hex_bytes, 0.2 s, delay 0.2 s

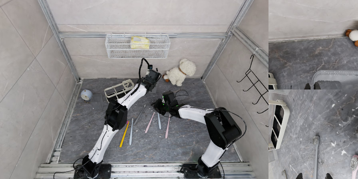R 148 799 515, -51 69 51, 64 71 -31, 29. L 114 708 689, 7 57 82, 100 -1 -8, 2. Camera 885, 1 77 64, 100 -1 0

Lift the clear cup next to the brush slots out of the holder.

7BD8F37667047A978DB4C76983C8787AE7F0840FFF
